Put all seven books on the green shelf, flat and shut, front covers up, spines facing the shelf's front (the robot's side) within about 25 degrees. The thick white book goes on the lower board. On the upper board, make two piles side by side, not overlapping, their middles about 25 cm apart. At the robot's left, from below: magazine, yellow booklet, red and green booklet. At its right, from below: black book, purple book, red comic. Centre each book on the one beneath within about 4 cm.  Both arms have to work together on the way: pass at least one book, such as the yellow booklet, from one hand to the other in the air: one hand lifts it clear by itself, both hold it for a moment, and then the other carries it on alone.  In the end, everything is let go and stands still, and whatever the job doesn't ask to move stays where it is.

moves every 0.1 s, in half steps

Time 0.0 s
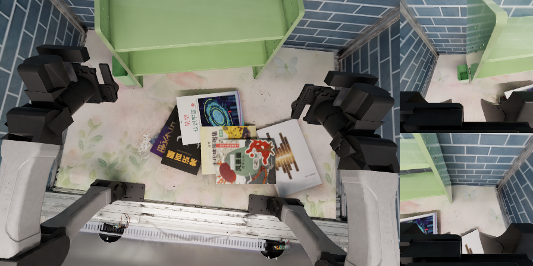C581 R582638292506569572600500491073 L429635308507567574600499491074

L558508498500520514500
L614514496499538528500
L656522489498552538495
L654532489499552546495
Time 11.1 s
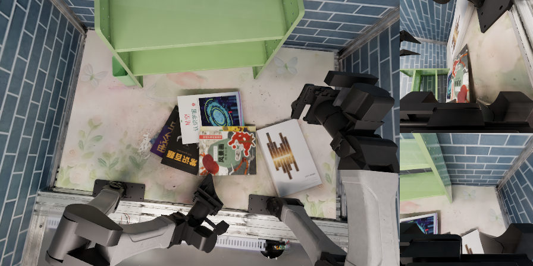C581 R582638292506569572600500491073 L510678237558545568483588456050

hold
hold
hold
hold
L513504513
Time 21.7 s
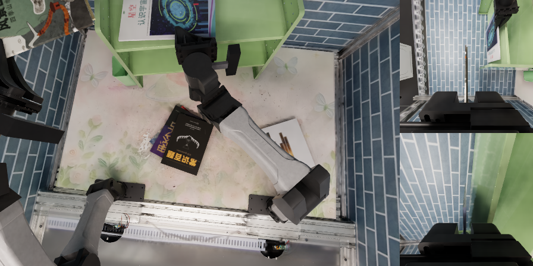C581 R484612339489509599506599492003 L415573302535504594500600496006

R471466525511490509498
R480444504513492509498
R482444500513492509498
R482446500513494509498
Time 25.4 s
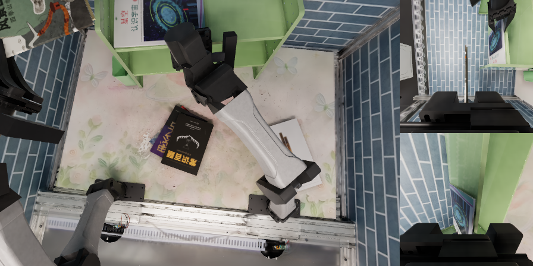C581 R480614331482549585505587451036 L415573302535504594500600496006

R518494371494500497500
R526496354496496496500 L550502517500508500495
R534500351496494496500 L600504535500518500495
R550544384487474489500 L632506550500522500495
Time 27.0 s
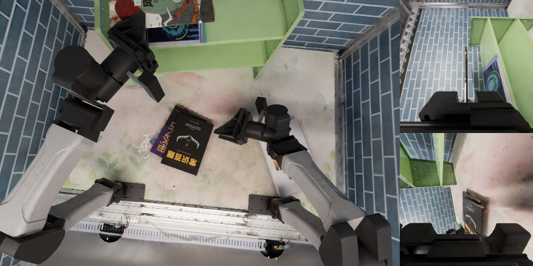C581 R517662272414543529540590484047 L469594334562504579498600497006

R501590417502466514500 L489590545496504500495
R490592443492480505500 L497558526496506500495
R487596453486490500500 L503532512496506500495
R491572455484494498500 L506504501500506500495
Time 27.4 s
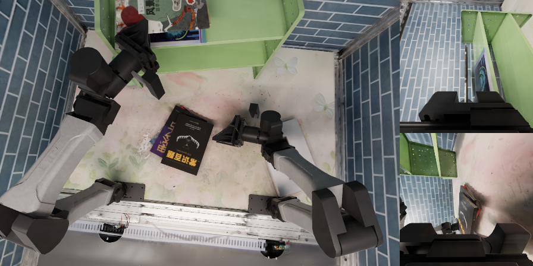C581 R515673269409536522536593494047 L467605338562506578497600494006

R497550454481496496500 L506494499
R504530459483498496500 L504494500
R502524464485498496500 L502494500
R502526464485498496500 L502494500
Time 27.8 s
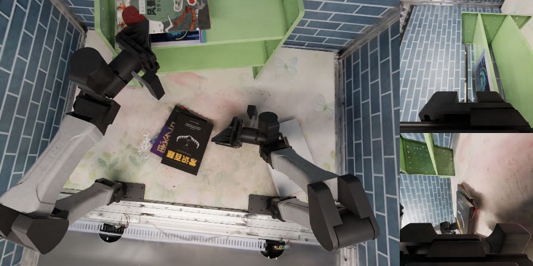C581 R515675269409536521536593493047 L468604338563506578497600495006

R502526464485498496500
R503522470488500497500
R504514481492500497500
R503506492
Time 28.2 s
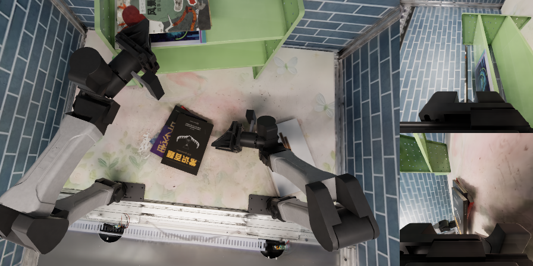C581 R515678264410539518537592488047 L468604338563506577497600495006

hold
hold
hold
R476504503 L485504506488500497495
R452508503 L471508509475500495495
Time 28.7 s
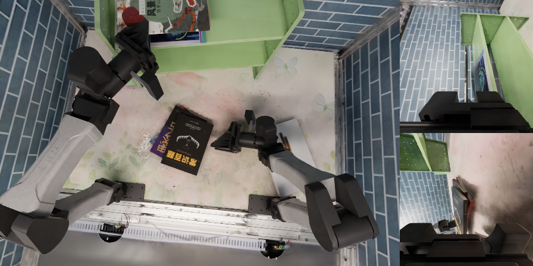C581 R514678264410539518537592488047 L467605338564507577497600494006

R444510506 L469512509475500493495
R451514511492506499500 L479498506485502490495
R456510523494508499500 L496498500493504493495
R455504529498508498500 L506506497497504494495
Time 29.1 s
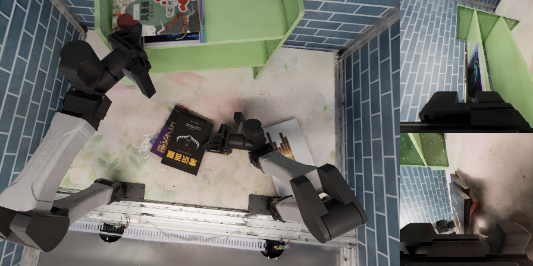C581 R505681262410540515538592488047 L462610339562516576498598481006

R452498535500508500500 L508504497498504496495
R450492540504508502500 L506508497
R463492534502506502500 L506516497481502496514
R479494528502506502500 L504518498469500495500
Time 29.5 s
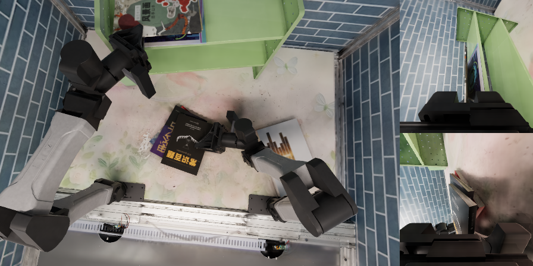C581 R499681263410541516539591487047 L462612339563520575498597476015

R489484527505506508486 L504508498465500492510
R490474523508504515486 L502490500467500490494
R494470519506502517479 L502488500465500490509
R499472510500502518488 L502496500463500490509
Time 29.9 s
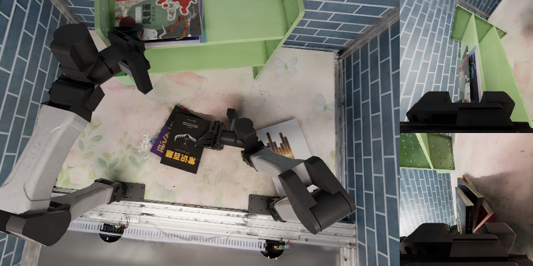C581 R497677266408533520533594492021 L462613338564533570500590457024

R502474502498500520476 L504502502463498490511
R506480495496498519484 L504502500463498490507
R510450497498512522488 L505500487473498491506
R516416498503528526491 L507496473487498493500
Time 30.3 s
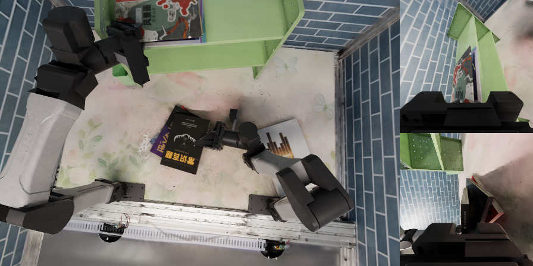C581 R498673266406524524523597493010 L462614338564542564502582443034

R522374516507544529491 L508498459491500495500
R526338539516556532491 L506498447494500497500
R541334558517564530491 L503498439494498497505
R558350568513570523491 L507502435494498497505
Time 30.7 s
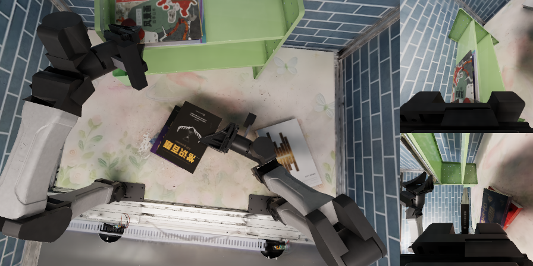C581 R502653268413511548510599495010 L462612333565541564503583444038

R573370577508574517491 L500506407492498499500
R586370583512576515491 L489508380492498499500
R592364589516578514491 L491504362496496500500
R597350594520578514491 L499500363502494502500
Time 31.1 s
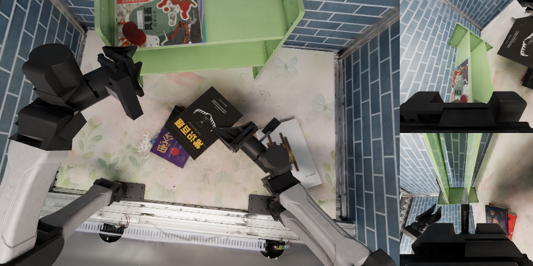C581 R513644276435514574510599489010 L462608315566538564503584446039

R597324598526578515491 L519504375509490505500
R599308596530578517491 L530514390513484507500
R592302590530572517491 L539518411519476508507
R588302587526566515491 L538516427523470512507
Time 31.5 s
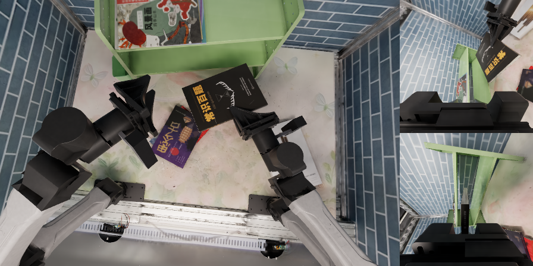C581 R524627289464511593508599492010 L474602294569528566501592460044

R565304581524548516491 L531516438528462513508
R543308578522532516491 L526516445530458515500
R524356552520518514491 L522516445532456517506
R517400526517510512491 L520512447536456520500
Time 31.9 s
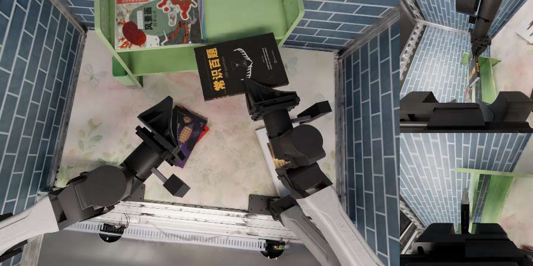C581 R529608300478505597505600496010 L487597281565511575507598480051

R513432509513506511491 L528520465531460525505
R513438509513506511491 L534528478527462529500
R515434506513506511491 L536530500519470526500
R513430505515504510491 L538532512513478527500
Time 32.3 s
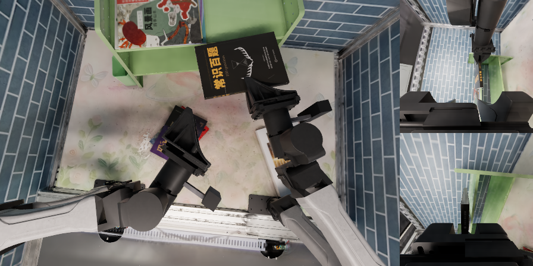C581 R529608301479505598505600496010 L497597277554501584504600496054

R512434503513504511491 L539530522506484521500
R508452501511502507491 L541516526504490514500
R504476500507502505491 L543502527501494508500
R502490498 L542494532
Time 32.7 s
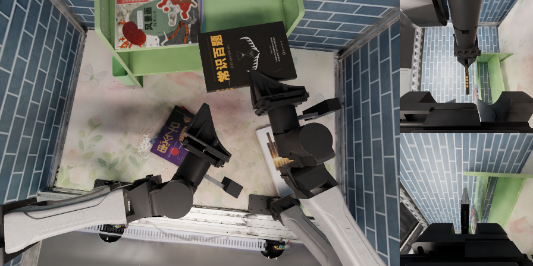C581 R530601301481500598501600500010 L504600282550503587497600498054

L528496521
L517502508
L508504501
L506500501
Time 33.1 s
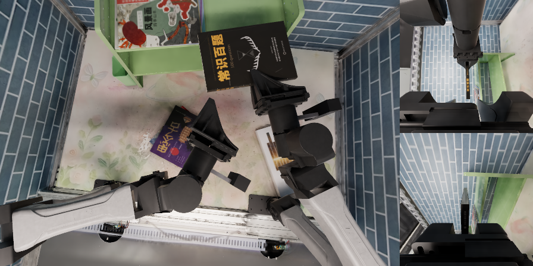C581 R530601301481500598501600500010 L506600283549503587496600498054

L506502501
L506502501
L504504500
L504504500
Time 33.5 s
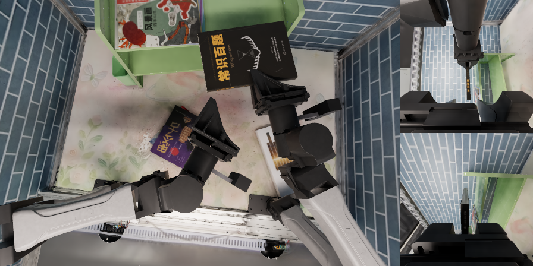C581 R530601301482500598501600501010 L507599283549503587496600498054

hold
hold
hold
hold
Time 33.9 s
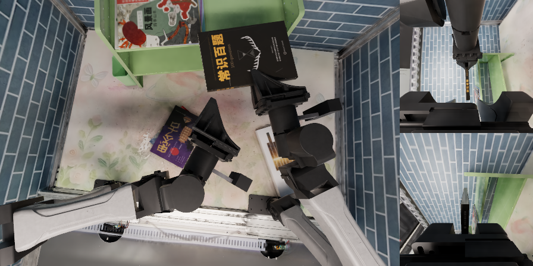C581 R530601301482499598501600501010 L507600284549504587495600498054

hold
hold
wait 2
L507506527500500498500
L514512555500498496500
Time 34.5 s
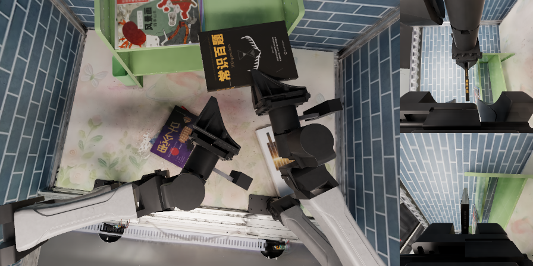C581 R530600301482499598501600501010 L508600286548504587496600498054

L522512568
L531508563
L538500554
L538494552500506496500
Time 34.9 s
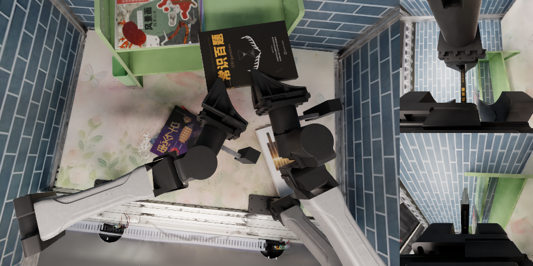C581 R530600301482499598501600501010 L512602297547505588495600497054

L526494533500504496500
L514496517
L506498501500504496460
L504500500500502498460
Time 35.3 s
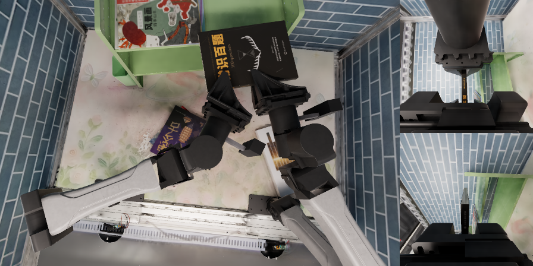C581 R531600301482499598501600501010 L514601300548504588496600497040

L502500502500502498461
L500500502500500498482
L500508500500500502491
L500508500500500502491
L500508502500500502491
L500508500
L500508500
L500508500
L500510500
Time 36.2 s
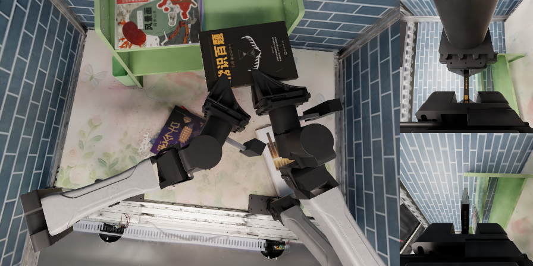C581 R531600301482499598500600501010 L514600300548503588498600498010

R500504500500498498535 L500510500
R500504500500498498535 L500510500
R498504500498498498530 L500508500
R496514502496498498508
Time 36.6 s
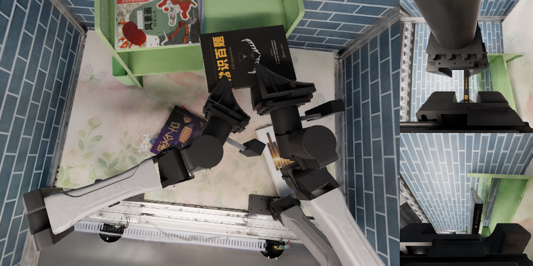C581 R531599301482497598501600503047 L515603300549504587496600497010

R496514502 L496490500
R496514502 L496492500
R496512502 L496492500
R496512502 L496492500
R496512502 L496492500
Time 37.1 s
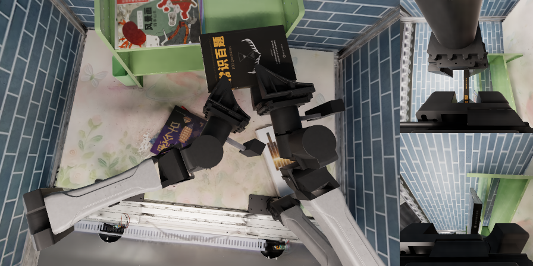C581 R531599301482497598501600503045 L515603300549504587496600497010

R504514459 L496492500
R511518416 L496492500
R519542395492494499500 L496490500
R517564400487488495500 L496488498
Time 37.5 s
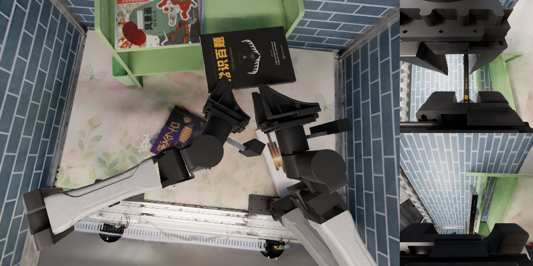C581 R533599288479498598500600503045 L515603300549505587495600497010

R510602447477480492500 L496492539500502498491
R494632483468470487500 L498494577
R482654504460462484500 L502496606500504498491
R472664501458454484500 L512492613502508496491
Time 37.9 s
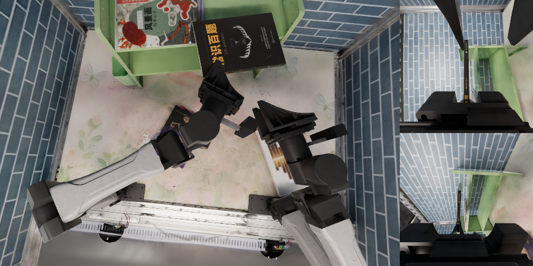C581 R536614285468510594504599490045 L511606314545508589493600495010

R444674486460442482500 L524484606503514494491
R421680472464434480500 L529476601503518492491
R398672453472430479500 L529472601505520491491
R388664436478432480500 L527470602505518491491
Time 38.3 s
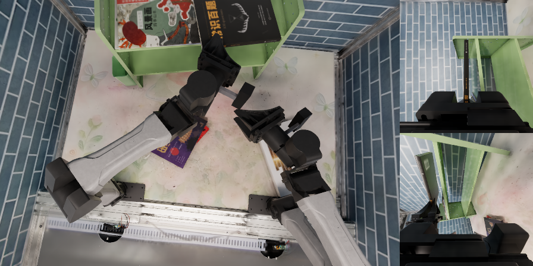C581 R525637283443528577516596477045 L511609334547509588493600493010

R388654412482432480504 L525474604505518491491
R401652400482434480500 L525476604503516494491
R421648404486444481505 L525474564503516494491
R436644408488450483500 L525470525505514493491
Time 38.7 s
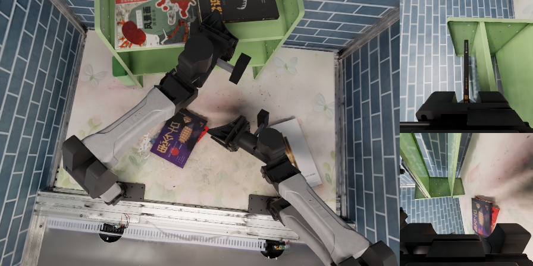C581 R508657271423536553530593479048 L511609350550510586493600493010

R454634433488466485500 L524472499505512493491
R469622457491480487500 L524474497505508493491
R481608478493490491500 L522474498505506493491
R486604485493496491500 L520474498505506493491
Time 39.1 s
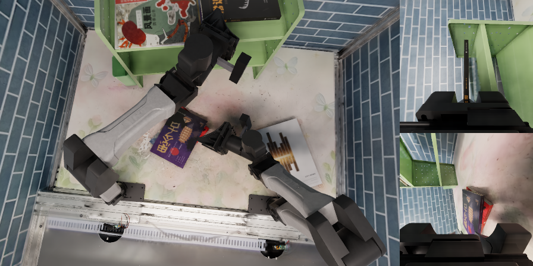C581 R501671268418538543533593482049 L513609350552509585494600493010

R496582482491498489500 L514476496503504494491
R504558477491498489500 L508478497504502496491
R508534481495500490500 L504484498
R506530483497500492500 L502494498
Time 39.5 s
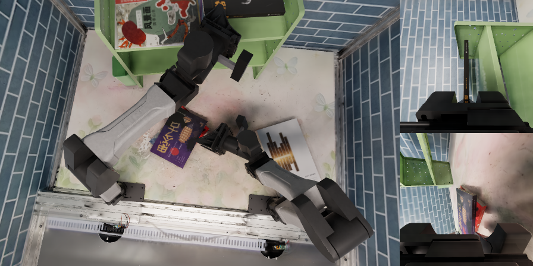C581 R500676267418540542535592481049 L514606350553507585495600495010

R506530485497500492500
R506530483497500492500
R507528487497502492500
R505518493499502494500
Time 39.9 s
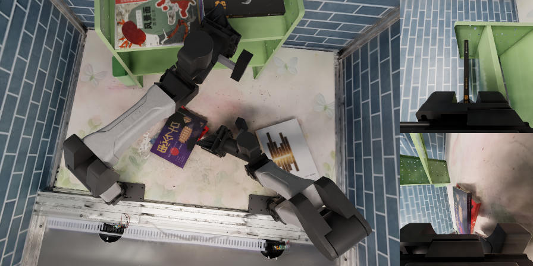C581 R501679265419542540537591479049 L514606350553507585495600495010

R504508500
hold
hold
hold
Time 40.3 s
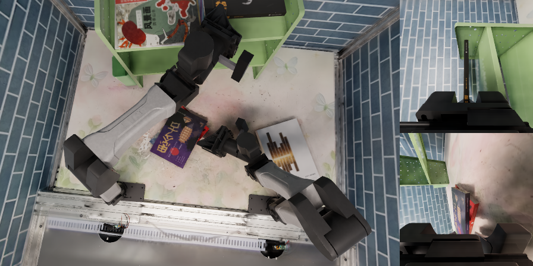C581 R501680265420543541538590479049 L514606350553506584496600495010

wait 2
L512504503488498497491
L528506503475498495491
L530512503475498493491
L526514499483496488491
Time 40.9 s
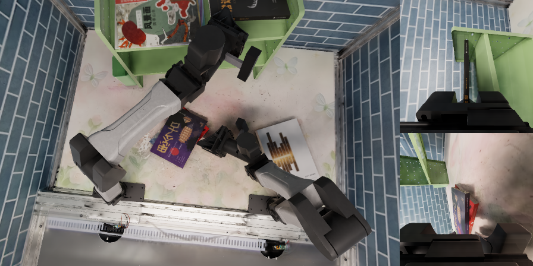C581 R501680265420543542538590479049 L519609350554516583496599484010

L510518501491496491491
L498526504495494494491
L492520505498494498491
L490520503
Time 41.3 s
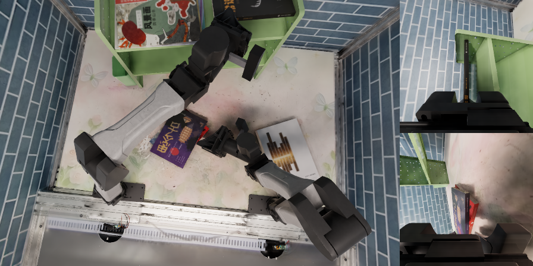C581 R501680265420543542538590479049 L520609350554514583501599483010

L492528503484496504514
L492530501476498503500
L494520503472498499509
L496506504471498495493
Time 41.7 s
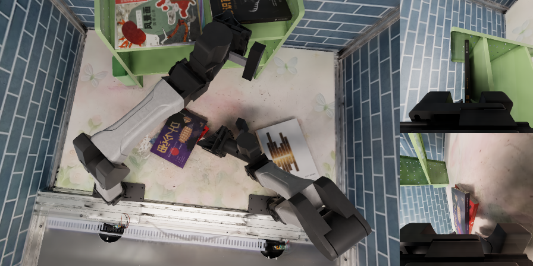C581 R501680265420543542538590479049 L519611349552524582500596472019

L496510504469498495511
L499520506467500496510
L501528506468500498513
L499532508466500498507
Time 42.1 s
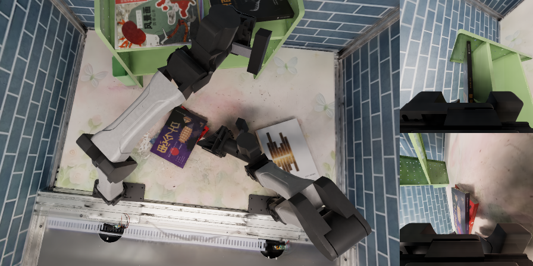C581 R501680265420543542538590479049 L520609348552535577501591458037

L498530498474500497507
L498526486479500496500
L499528472482500500500
L498522462484500500500
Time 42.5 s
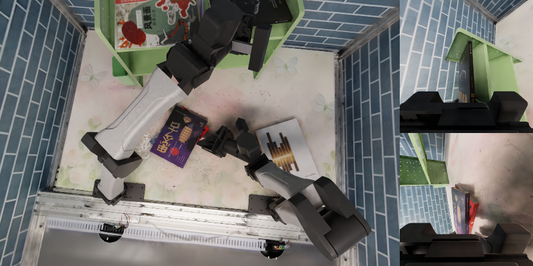C581 R501680265420543542538590479049 L520611347552541575503587450040

L497514458486500500500
L496512448486500502500
L486502413488500503500
L475492384492500503500
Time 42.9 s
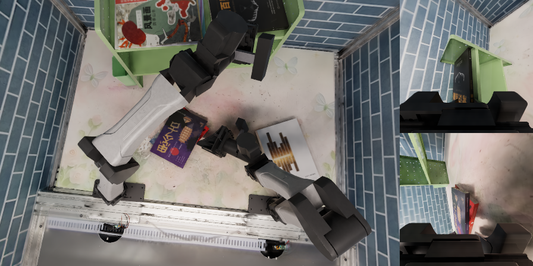C581 R501680265420543542538590479049 L522614338554545572503584445040

L455494366492494499500
L441508362487490495500
L401562402471476489495
L369610442454464485500
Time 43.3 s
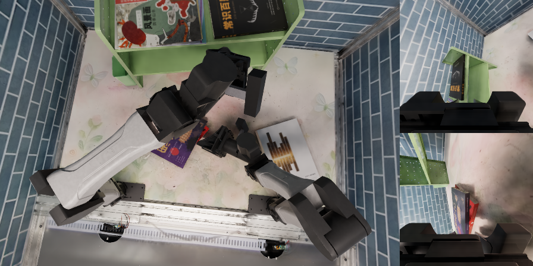C581 R501680265420543542538590479049 L514612317556544571510581442035

L351648466442454480491
L344660475437448475495
L353658462436446469490
L361648443436446463500
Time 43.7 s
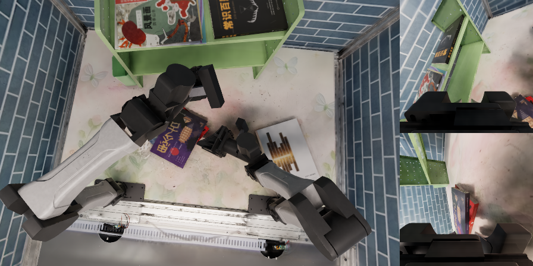C581 R501680265420543542538590479049 L493630315543556571533563430024

L373644425437446459490
L378642415437444459495
L387644402439442458492
L394646393439440458500
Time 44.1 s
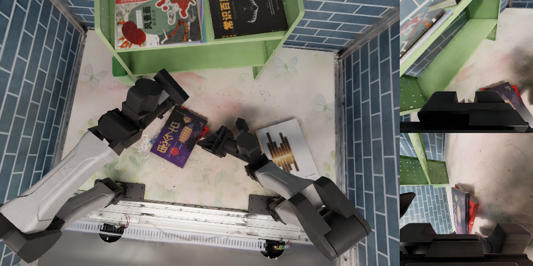C581 R501680265420543542538590479049 L470651303534568565568530433006

L412644393444444462500
L427640399448448465500
L455628420459464476494
L475618436468476485495
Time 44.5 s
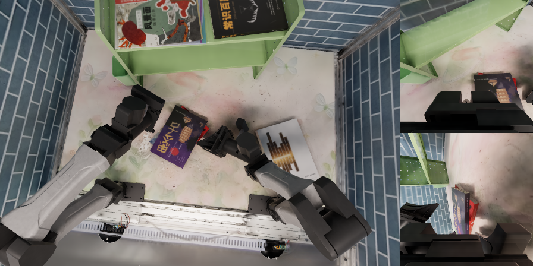C581 R501680265420543541538590479049 L461668293531573560586506449000

L491608451477488492500
L491608455480494498500
L487592455478496504500
L481572454477498507500
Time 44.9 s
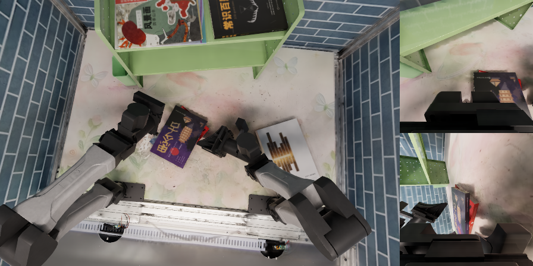C581 R501680265420543541538590479049 L461677292532573561588501453000

L484550460483500506500
L484544464485500506500
L482544464485500506500
L482546462483500506500
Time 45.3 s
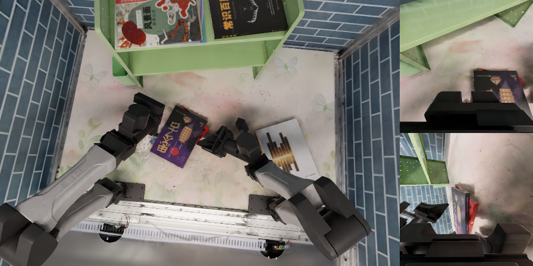C581 R501680265420543541538590479049 L461679290531575559588500453000

L487536469487500505500
L492522481490500503500
L497512490
L497506494
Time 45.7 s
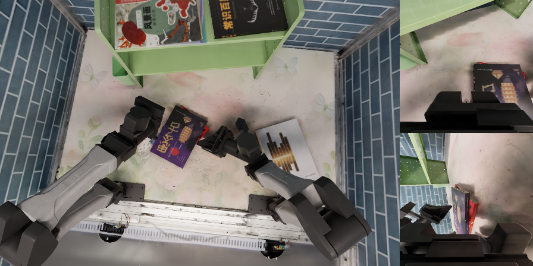C581 R501680265420543541538590479049 L459682287530578555588499453000

L498504496
hold
hold
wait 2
R488502503 L510502495
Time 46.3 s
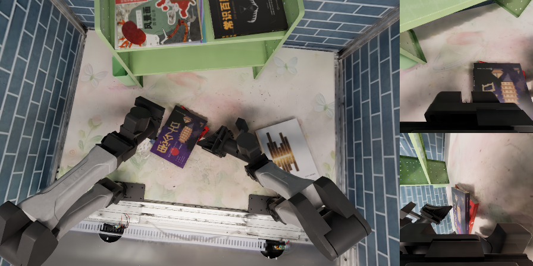C581 R501680265420543541538590480049 L459683287530578555588499453000

R476506505 L519502492
R467512508 L527502487
R464516516 L527502491
R473508525498506500500 L525500493
